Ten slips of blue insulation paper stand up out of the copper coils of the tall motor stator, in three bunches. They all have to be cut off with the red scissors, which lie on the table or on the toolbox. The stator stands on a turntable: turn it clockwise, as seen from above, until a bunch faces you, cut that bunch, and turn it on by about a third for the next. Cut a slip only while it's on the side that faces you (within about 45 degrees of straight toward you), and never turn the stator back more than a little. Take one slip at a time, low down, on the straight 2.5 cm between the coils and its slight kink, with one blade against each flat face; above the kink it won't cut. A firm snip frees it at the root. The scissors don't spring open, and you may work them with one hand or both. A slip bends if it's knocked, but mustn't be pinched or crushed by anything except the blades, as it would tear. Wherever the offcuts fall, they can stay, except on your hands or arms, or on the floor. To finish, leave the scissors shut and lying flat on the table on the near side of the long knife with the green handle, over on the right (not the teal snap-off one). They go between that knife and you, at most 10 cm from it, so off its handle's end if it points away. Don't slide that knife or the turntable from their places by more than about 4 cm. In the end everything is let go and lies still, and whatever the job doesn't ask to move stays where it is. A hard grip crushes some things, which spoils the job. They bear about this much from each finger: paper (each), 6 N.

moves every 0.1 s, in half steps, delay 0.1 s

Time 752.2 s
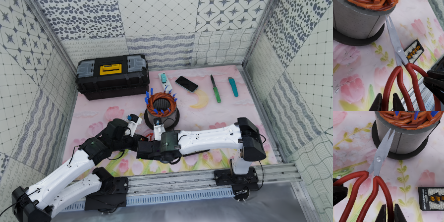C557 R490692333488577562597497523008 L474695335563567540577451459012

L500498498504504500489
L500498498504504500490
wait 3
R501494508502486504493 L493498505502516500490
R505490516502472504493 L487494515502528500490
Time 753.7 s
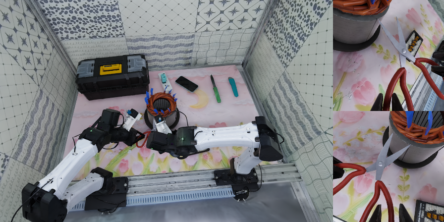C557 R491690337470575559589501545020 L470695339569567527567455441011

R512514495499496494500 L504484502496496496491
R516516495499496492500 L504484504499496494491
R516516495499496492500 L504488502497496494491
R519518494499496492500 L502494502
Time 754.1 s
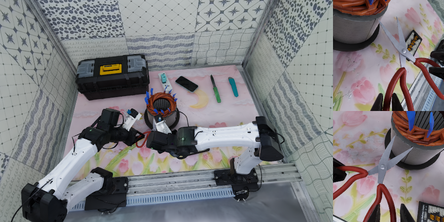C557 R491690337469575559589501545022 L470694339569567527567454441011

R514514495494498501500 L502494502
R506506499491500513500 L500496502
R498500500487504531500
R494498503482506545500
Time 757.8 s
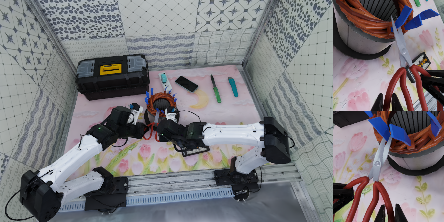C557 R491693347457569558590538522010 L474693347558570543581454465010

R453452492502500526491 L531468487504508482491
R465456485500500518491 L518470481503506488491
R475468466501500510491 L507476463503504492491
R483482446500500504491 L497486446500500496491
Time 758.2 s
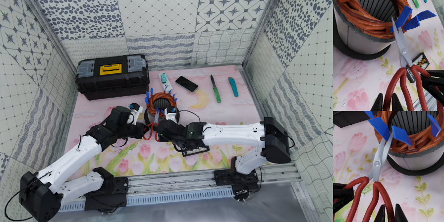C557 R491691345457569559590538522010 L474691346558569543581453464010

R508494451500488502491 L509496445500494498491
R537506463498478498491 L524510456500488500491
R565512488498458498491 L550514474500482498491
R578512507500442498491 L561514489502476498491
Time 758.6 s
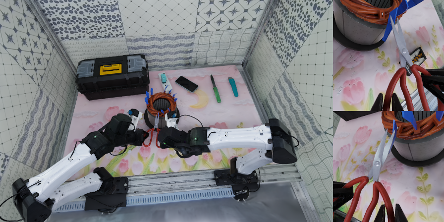C557 R494691337451569553587538531010 L477691337557570544582454467010

R574512521502438498491 L562514502502474498491
R568510524502438498491 L558512507504474500491
R548506520504450498491 L540508506504478500491
R535504515506458499491 L528504504504482502491
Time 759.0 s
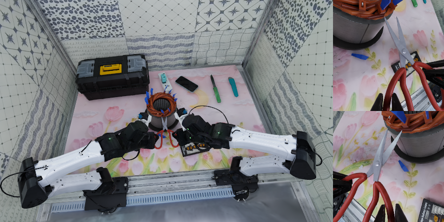C557 R507692341437570534574540555010 L488693337553569550585453476010

R518504506504472500491 L512504501504488502491
R506504501504484500491 L504502500502492502491
R502502498504492500491 L500502502502494502491
R500502498504496500491
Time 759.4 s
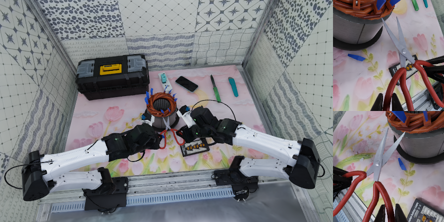C557 R509692342434570529568540561010 L490693337551569552585453478010

hold
R496500520502496502491 L492500519500498502491
R490500539498494504491 L485498539498500504491
R483498555 L483496553498498504491
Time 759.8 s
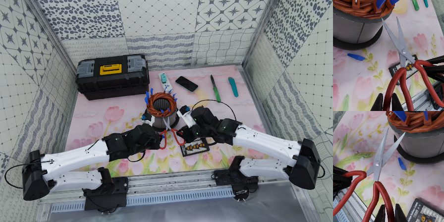C557 R509693343433569527567541562010 L489693338551570551586453478010

R481494559500500504491 L485494559
R483492537502512502491 L494492540502486500491
R484492517502524500491 L506494523504476500491
R468476503501526510491 L531474515505470486491
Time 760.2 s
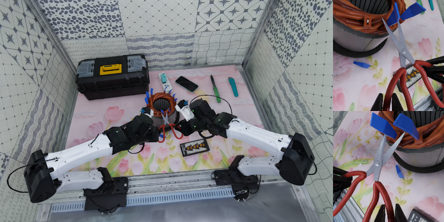C557 R507694350433569528569542559010 L488693344548571552587454483010

R450458496502524520491 L555456515508470473491
R446454493502514524491 L559448515509480469491
R442448493503504528491 L565440516511490463491
R444446493503498528491 L559436517511498465491
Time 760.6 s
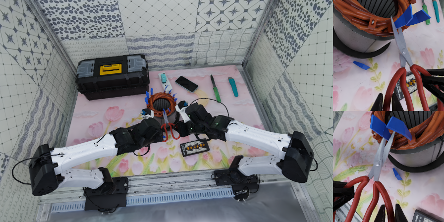C557 R506694350438570536576541550010 L490694345540571558588453495010

R444444493503494528491 L559434517511502465491
R459448488504494522491 L544442506510502475491
R473452484505496516491 L529448495510502483491
R487462465503498510491 L521458472507502489491
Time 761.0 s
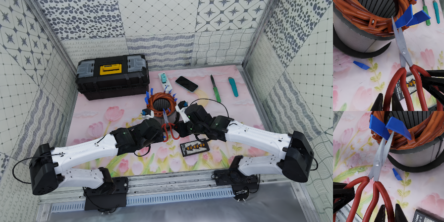C557 R506693349438569537576541550010 L490693344540570559589454495010

R501476448501500506491 L512474451505500494491
R522488460500490504491 L522488456502494498491
R540502479500478502491 L529500468500488502491
R553506511500458500491 L547504494500480500491
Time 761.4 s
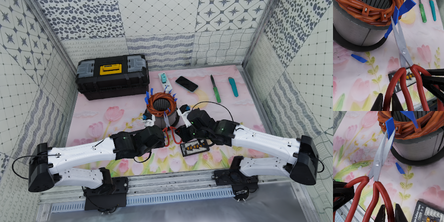C557 R510691342436569534573541555010 L493691337540570559589454495010

R560508529500444500491 L557508511502476500491
R559508537500436502491 L557508517502476500491
R553504537500436502491 L553506515502478500491
R538496527502444502491 L537502509504484500491
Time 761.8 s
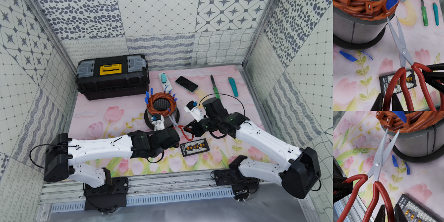C557 R520693349429569514556543571010 L504693340532571563589454506010

R526494518502454502491 L528500504504488500491
R514492503502470504491 L514498497504494500491
R504492500502482502491 L506496497
R498492498502490504491 L500496498
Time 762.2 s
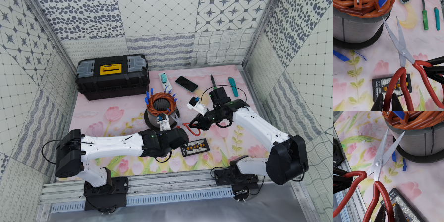C557 R524694352428569502543543579010 L508694340531571564588454509010

R494490501502494502491 L498494502
R494490503 L496494504
R494490503 L495494506
R494492503 L496496504
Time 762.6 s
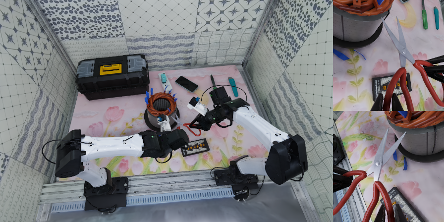C557 R524693352428569502542542580010 L508693340530570565588453509010

R494494499 L498498502
R496496498
hold
hold
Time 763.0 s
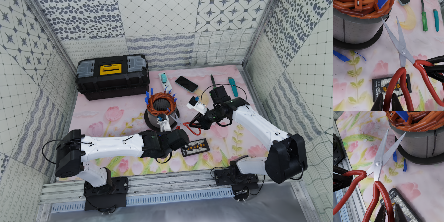C557 R524693352427569501541541581010 L507693340530570565588454509010

hold
R485500513496500502491 L485500515498500502491
R472500526496498504491 L470498525496500502491
R465500537 L460498539
R462500541498502502491 L460496539496502502491
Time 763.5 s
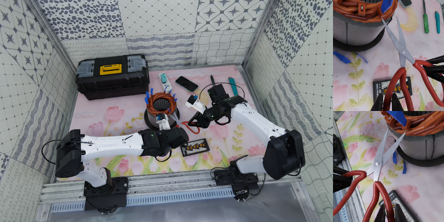C557 R521693356427568500540543581010 L505693343528570565588454512010

R472500522498514502491 L478498526498492502491
R479502506498526500491 L495500514498480500491
R478498478493526505491 L527486514501472484491
R473492461489524509491 L554470521507468470491
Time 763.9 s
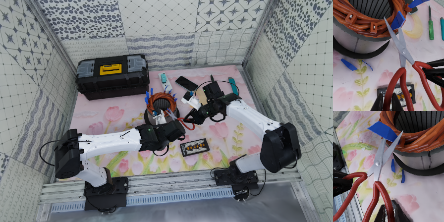C557 R518693358427568505546544577010 L503692347522571567587455519010

R469490459489512511491 L558464521509476465491
R464488457487500515491 L560456523512484461491
R464488459484494517491 L556456523510490461491
R466486459485492515491 L556454525510490461491
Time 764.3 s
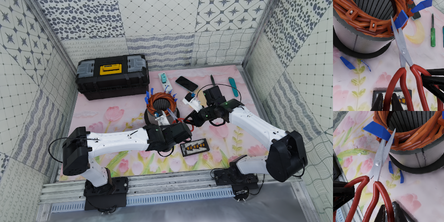C557 R518692357428568512552543574010 L504692347517571569586455525010

R481484464489494511491 L549458514507494470491
R495480469491496507491 L540462504504498478491
R514482459495498506491 L540470481503498486491
R529486448498500502491 L542480460501500492491
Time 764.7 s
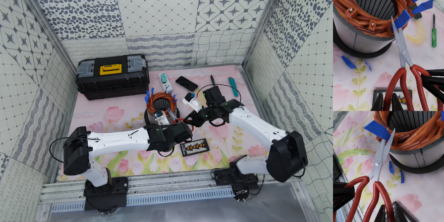C557 R518691356428568512552543574010 L505691346516571569586456525010

R534500453498492500491 L532496457501508494491
R531516467498484498491 L514514461498518498491
R519522486498474500491 L498520478496526500491
R511524493496466502491 L487520485496534500491
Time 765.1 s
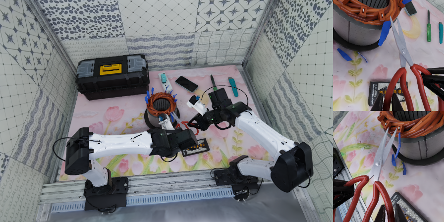C557 R523691351428569508548542577010 L509691340521570568587454521010

R504514496498474502491 L487512491498528500491
R504504496500486502491 L492504497500520500491
R507500495 L498500498500512500491
R505500494 L500500500500508498491
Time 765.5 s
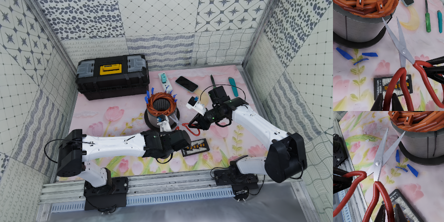C557 R523693351426568500539543581010 L507693339526571565589456513010

R503500494 L498500500498506498491
R503500494 L498500500498506498491
R502500496
R502500496
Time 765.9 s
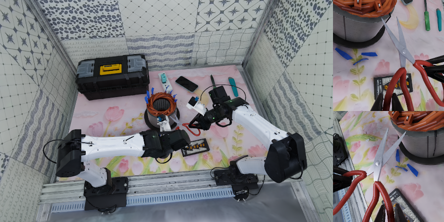C557 R523693351426568499539544581010 L507693339528571564589455511010

hold
hold
hold
hold
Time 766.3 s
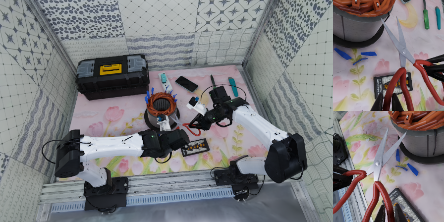C557 R524693351426568499540544581010 L507692339529571564589455510010

hold
L500502500500498500521
L500502500500498500521
L498502500500498500516
L490506499
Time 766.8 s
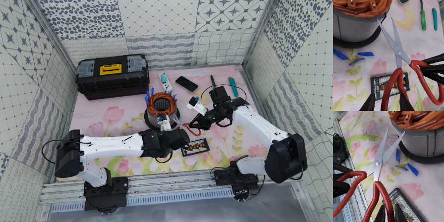C557 R524693351426568499540544581010 L508691339531570564587452509030

L488508497499498506500
L488510497499498506500
L487502493499498506500
L485494487499500508500
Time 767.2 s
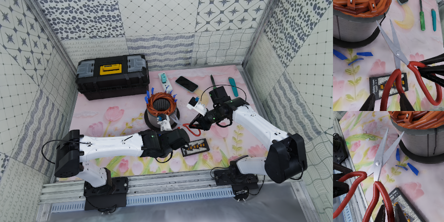C557 R524693351427568499540544581010 L508691339531570564587452510030

L482474474499500506500
L481456466
R513498511 L483446470502498504500
R526498520 L482446480501494506500
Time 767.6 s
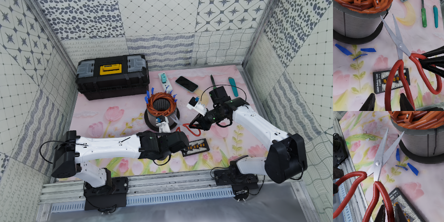C557 R524693351427568499540543581010 L507687334531571563588453509030

R554494545500504500491 L480470502500488518500
R573490563498504500491 L478490518502484526500
R586484574500504502491 L479506528501482534540
R588484570500500502491 L477518532498480540540
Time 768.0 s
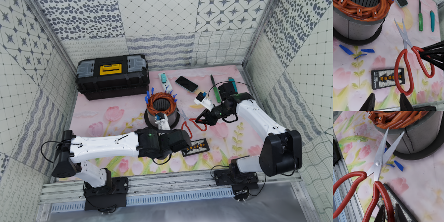C557 R536692362428569506546542578010 L506682335525573564589458514050

R587486562498498504491 L477532556498474548538
R585488558498496504491 L477544578497468556518
R572490547495496506491 L473566598497464560509
R559490535495496506491 L467580603495464560500
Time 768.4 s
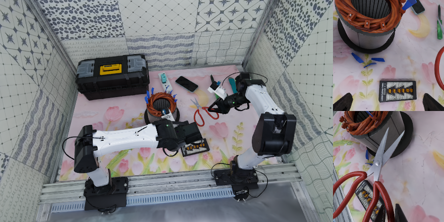C557 R552691376428569511550540577010 L507687346500577564593476529087

R529492513493494505491 L459584601496468550500
R508494497491494507491 L457584599496470542500
R495496490491496507491 L461570581497478530500
R495498492489498507491 L470558564500484520500
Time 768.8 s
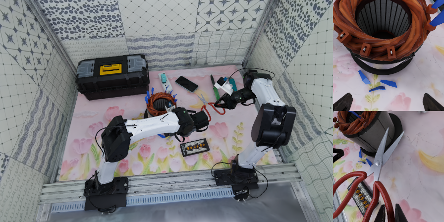C557 R556690378428569510548539578010 L503701363474577559589495546087

R495498493490498505491 L476542544501492514500
R494498495490500505491 L483532535503498510500
R496498496492500505491 L486526527501502510500
R496498496496500504491 L482526520499502514500
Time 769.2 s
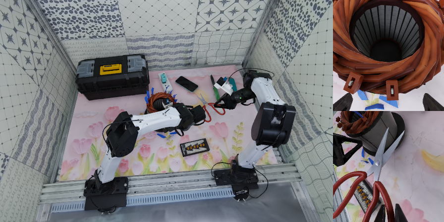C557 R556690378427568507547542578010 L501705368472576559587494549087

L480520520499502514500
L478516520499502514500
L476512518499508514500
L472508518497514516500
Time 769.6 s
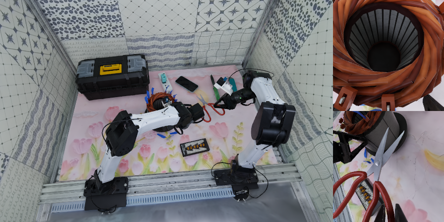C557 R556690377426567507547544577010 L500705370471576559587495549087

L462504521499526514500
L458500524499536512500
L456500524501552508500
L458498526503564508500
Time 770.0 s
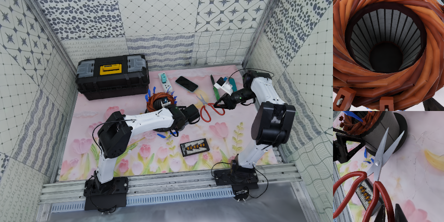C557 R556690377426567507547544577010 L496705369480577561594498533087

L459500529505574508500
L463498531507578509500
L465500533507580509500
L469500535509582507500
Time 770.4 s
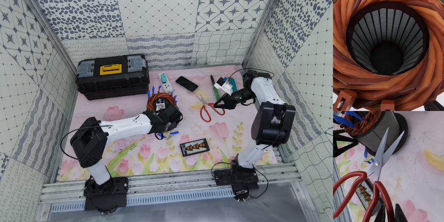C557 R556690377426567507547544577010 L489705368505577563600497495088

L472500540512584505500
L476500542512586503500
L482500547512586503500
L488500547512588501500
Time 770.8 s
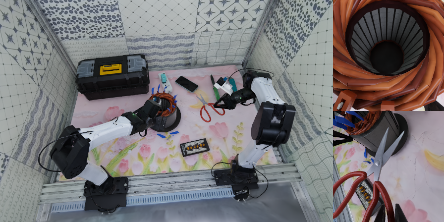C557 R556690377426567507547544577010 L482705369529579554590497456088

L494500550514588497500
L499500552514590495500
L507498553514592495500
L513498553515594493500
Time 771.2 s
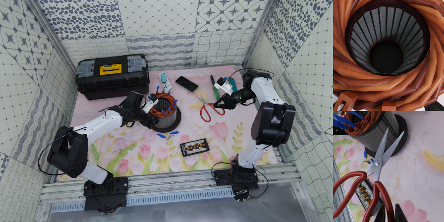C557 R556690377426567507547543577010 L476706374548579537566495425088

L519498552517594487500
L525496552520594480500
L530496549520584476500
L534494541520576474500
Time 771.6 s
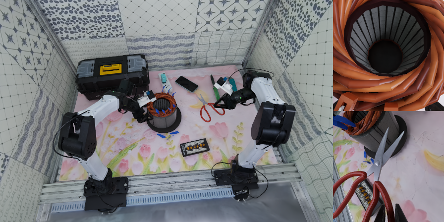C557 R556690377426567507547543577010 L473706380561578514532493405088

L539494532520560476500
L542494524518548478500
L545494516516534479500
L545494512514526479500
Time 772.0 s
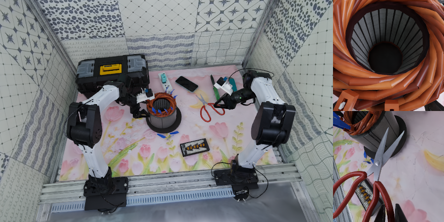C557 R556690377426567507547543577010 L472706383565576504514494401088

L545496510514522479500
L545494508510520481500
L546494506510518481500
L546494506508518481500
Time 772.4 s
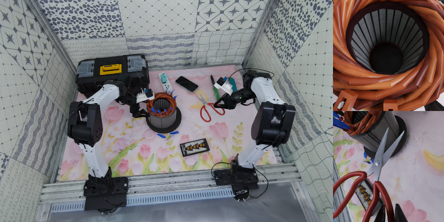C557 R556690377426567507547543577010 L472706383565576504512496401088

L546494506508518481500
L546494506508518481500
L545494508508520481500
L545494508508524479500
R489502483498496500491 L545494510508528479500
R479502466498492500491 L547494510508528477500
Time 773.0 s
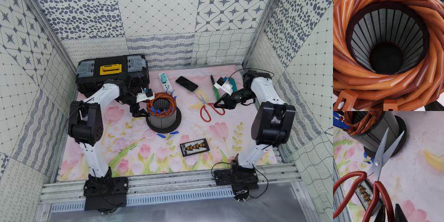C557 R556690377426567507547543577010 L472706384565576502509496400088

R452504425498486500491 L541498508508526477500
R427502393500482500491 L536500505508522477500
R404496381502488498491 L520504504506518478500
R399494391 L504508502504516478500
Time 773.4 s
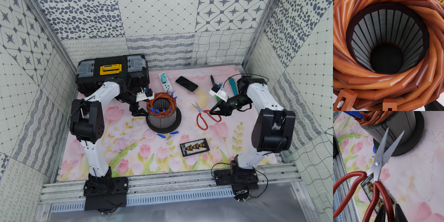C557 R545691362426567499538544581010 L472706385567574501503498400088

R392500410500514500491 L488498501502514480500
R388506430496528500491 L472486500501512484500
R382508453496548498491 L455470484497498490500
R375504479498564498491 L449456467493486491500
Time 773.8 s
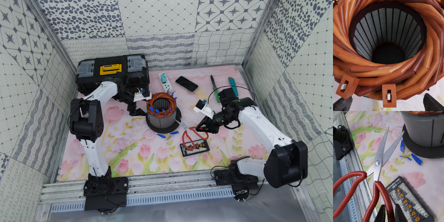C557 R526692341427568495536544582010 L467705386569572502501502400088

R367498506500584500491 L448442429483472490460
R359492528504600504491 L446426403477460488460
R359486550507612509491 L452428385467452487462
R360480562511620513491 L461438378459448484480
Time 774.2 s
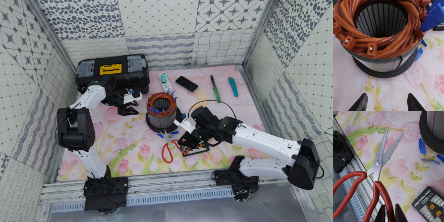C557 R505698330436576509558541571010 L457696374569572511519497402039

R365462574516622520491 L473454373453448482490
R363442576522620528491 L480462368448446479500
R393438573521602530491 L492466369446446477500
R424444566520586528491 L502468370446446475500
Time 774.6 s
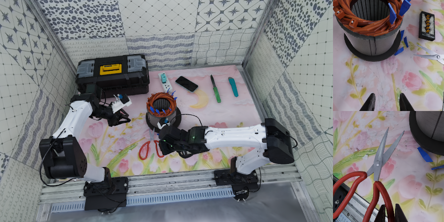C557 R484699332449578537584535541010 L450689355568571518545480413029

R465452555518562524491 L523484400454458476500
R488460543516542520491 L536498429462470479500
R501468534515528515491 L533504465472482481500
R500470528513522511491 L525502484481490484500
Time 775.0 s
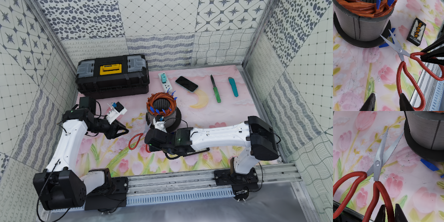C557 R480697336454574548589539525010 L453688341568571519558464427029

R498472526513518511491 L514496499489494487500
R496472524513516511491 L512494499495498490500
R494472522513512509491 L512494497497500490500
R492474517511510509491 L512494497497502490500
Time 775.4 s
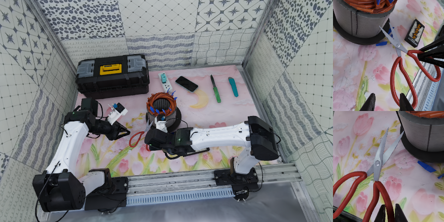C557 R481696337455573552589540521010 L453688342569570519560460431029

R493478513509506507491 L512494497499502492500
R495484510505504507491 L510496499499502494500
R498492504 L506498499
hold
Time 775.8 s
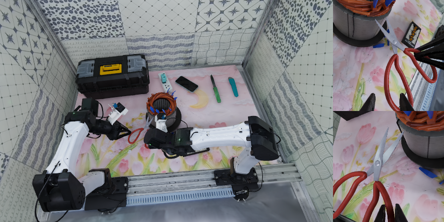C557 R480694339455569556589542520010 L454687341571568519558458431029

hold
hold
hold
L500510500498496504500
L502516502497492506500
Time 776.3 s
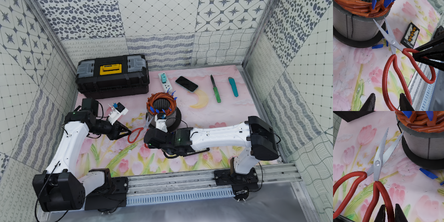C557 R479694339454569557588542520010 L455687341572567518558457431029

L506520505499494506500
L505516508503494506500
L505514512505494507500
L507514515505494507500
